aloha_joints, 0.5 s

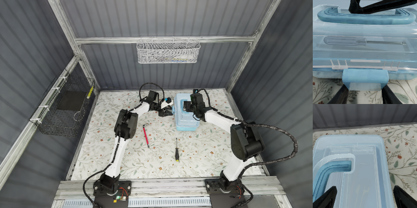R joints 18 102 68 -6 17 15, 478 -190 134, 78 -3 -63, -6 -100 -3, 83. L joints -23 144 114 -22 58 46, 474 -51 64, -4 -90 -43, -100 3 3, 47. Camera -122 54 884, 63 0 -77, -2 -100 -2
[-0.404, 2.514, 1.981, -0.375, 1.007, 0.798, 0.51, 0.322, 1.776, 1.183, -0.107, 0.296, 0.264, 0.92]

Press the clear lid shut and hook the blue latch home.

[-0.432, 2.562, 2.010, -0.326, 0.985, 0.763, 0.49, 0.328, 1.801, 1.177, -0.160, 0.275, 0.266, 0.91]
